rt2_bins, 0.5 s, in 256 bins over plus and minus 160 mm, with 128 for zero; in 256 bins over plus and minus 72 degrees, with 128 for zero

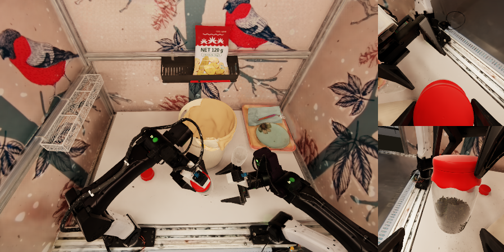R 124 -64 236, -5 92 -38, 99 10 12, 93. L 130 22 287, -27 -63 -73, -71 64 -29, 64. Camera -121 60 889, 64 -1 -77, -2 -100 0

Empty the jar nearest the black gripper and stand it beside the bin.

0 130 160 113 127 127 127 0 128 128 128 127 129 128 194
